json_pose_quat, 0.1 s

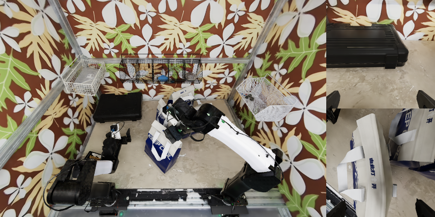R 230 -25 306, 36 30 -88, 65 -76 1, 85. L 349 294 125, 98 0 -20, 1 -100 3, 94. Camera -97 26 839, 66 0 -75, -1 -100 -1
{"right": {"position": [0.230, -0.025, 0.306], "rotation": [0.079, -0.909, -0.339, -0.230], "gripper": 0.085}, "left": {"position": [0.349, 0.294, 0.125], "rotation": [0.010, 0.775, 0.012, 0.632], "gripper": 0.094}}

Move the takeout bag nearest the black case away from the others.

{"right": {"position": [0.234, -0.015, 0.305], "rotation": [0.083, -0.903, -0.360, -0.218], "gripper": 0.086}}
